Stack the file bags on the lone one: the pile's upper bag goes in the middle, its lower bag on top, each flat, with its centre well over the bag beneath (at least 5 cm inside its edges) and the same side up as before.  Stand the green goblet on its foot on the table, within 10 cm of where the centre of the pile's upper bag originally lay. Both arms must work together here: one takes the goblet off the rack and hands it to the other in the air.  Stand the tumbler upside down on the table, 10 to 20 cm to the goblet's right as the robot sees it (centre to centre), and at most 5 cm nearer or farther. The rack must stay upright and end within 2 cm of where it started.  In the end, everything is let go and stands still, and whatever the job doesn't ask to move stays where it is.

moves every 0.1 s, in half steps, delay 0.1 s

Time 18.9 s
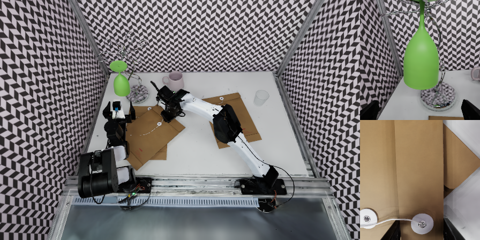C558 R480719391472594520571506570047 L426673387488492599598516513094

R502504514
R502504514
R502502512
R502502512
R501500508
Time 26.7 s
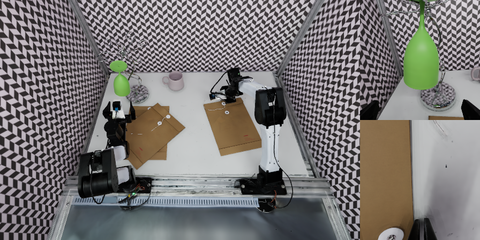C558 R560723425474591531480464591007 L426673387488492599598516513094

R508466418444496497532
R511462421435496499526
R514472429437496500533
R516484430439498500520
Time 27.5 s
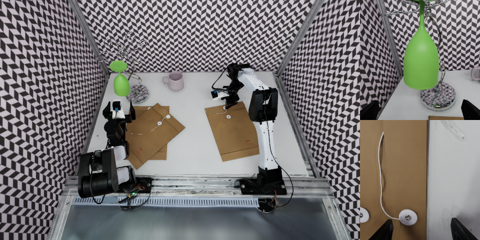C558 R563719414476597493479502598066 L426673387488492599598516513094

R504484487494500501500
R504484490
R503484492
R503484494
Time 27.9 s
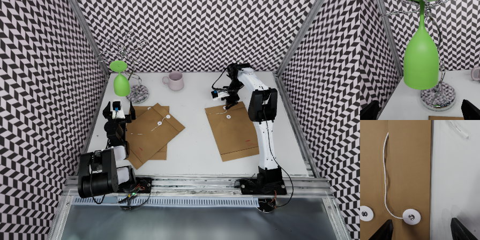C558 R563719413477597490479505598066 L426673387488492599598516513094

R503486496
R500492498
R500494500
R498494502
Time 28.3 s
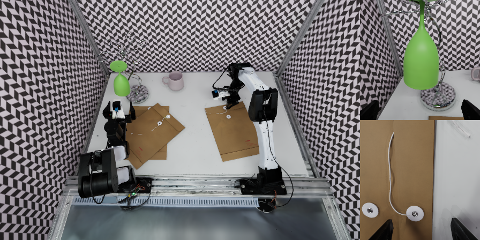C558 R563717413477597489479506598066 L426673387488492599598516513094

hold
hold
hold
R502510502504502501500
R506520503508504501500
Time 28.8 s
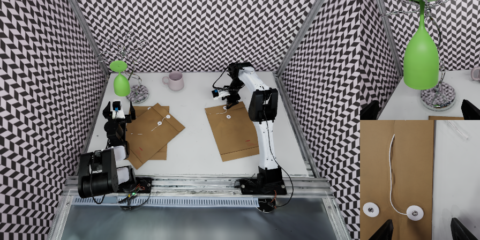C558 R563717413476596489479506598066 L426673387488492599598516513094

R506526499508502501500
R505512505510502500500
R502498514514502500500
R500504514510502500500
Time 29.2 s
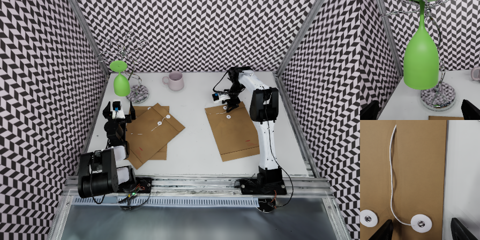C558 R564722410476596487480508598066 L426673387488492599598516513094

R500508512510502500500
R500514510508502499500
R501516504504502499500
R502516498500500498500
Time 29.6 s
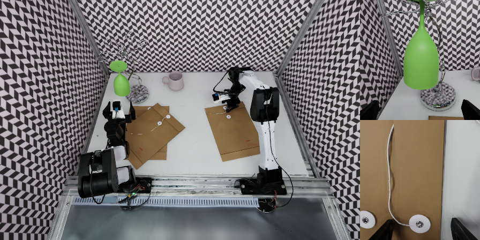C558 R564722411475596489480506598066 L426673387488492599598516513094

R502516498
R502516498
R502516500
R502516500
R502516498
R502516500
R502516500
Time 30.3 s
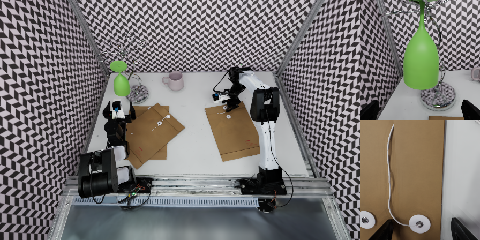C558 R564722411475596489480506598066 L426673387488492599598516513094

R502516498
R502516498501500496460
R502516498501500496460
R504514490497500495460
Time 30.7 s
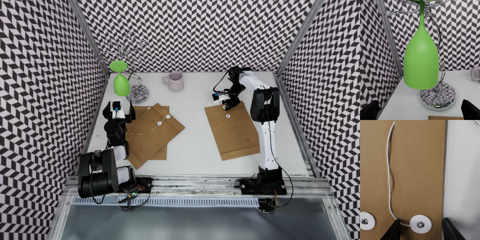C558 R564723412474596491480504598048 L426673387488492599598516513094

R505514493497500495460
R506514491497500495460
R504514490497500495460
R505504483493500495490
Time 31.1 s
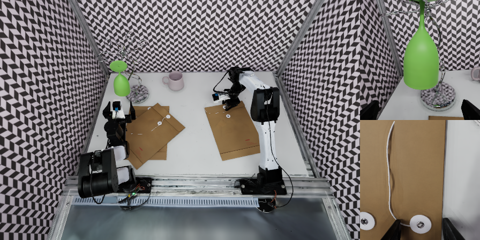C558 R564723412474596491480503598047 L426673387488492599598516513094

R506494475487500494490
R507470473487500494490
R507448473487500494490
R504440490497500495490
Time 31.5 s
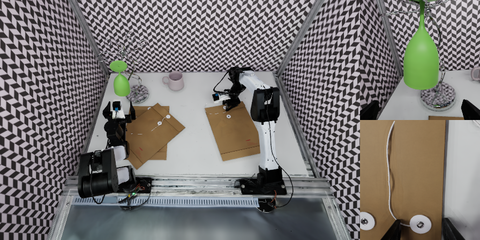C558 R564721410475596489480506598047 L426673387488492599598516513094

R501442504503500496490
R502460500
R503470496
R504484490
